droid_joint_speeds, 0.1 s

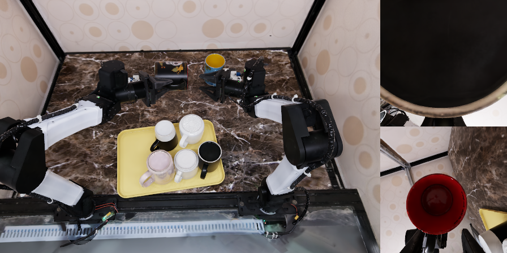R joints 10 93 46 31 -53 92, 384 -101 187, 43 89 -17, -32 -3 -95, 46. L joints -27 87 52 17 38 -103, 345 17 224, 40 -89 -24, 46 -3 89, 15. Camera -167 -45 821, 51 -1 -86, -3 -100 -1

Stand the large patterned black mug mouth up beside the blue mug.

[0.01, 0.00, -0.01, 0.01, 0.01, 0.00, 0.51, -0.01, 0.03, 0.01, 0.04, 0.00, 0.00, 1.00]
